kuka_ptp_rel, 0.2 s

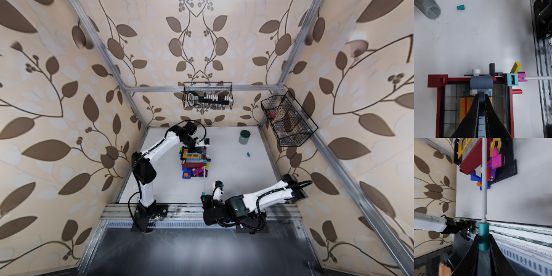R joints 105 60 42 -37 41 106, 39 -30 168, 52 59 -61, -3 -71 -71, 16. L joints -36 112 110 -70 25 53, 321 -2 198, -1 -50 -87, -100 3 0, 9. Camera -140 -64 896, 64 2 -77, 1 -100 -2

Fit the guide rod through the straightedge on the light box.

R: GRIP(0.0)
L: PTP_REL {A1 0.20, A2 -0.33, A3 -2.61, A4 2.16, A5 0.21, A6 0.06}
L: GRIP(0.0)
